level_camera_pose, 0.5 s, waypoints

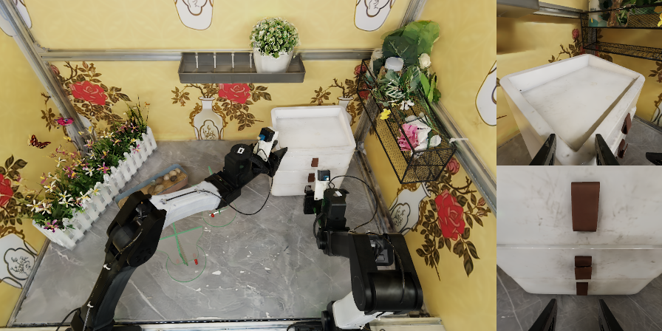R 219 769 548, -7 35 93, 100 0 7, 40. L 100 643 615, 70 5 71, 71 1 -70, 35. Camera 894, 0 76 64, 100 -1 0
R555692387493535593600500507040 L525661404570505571571501430035

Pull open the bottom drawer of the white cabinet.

R555696386494536593600500507040 L525668403569515570571500430035
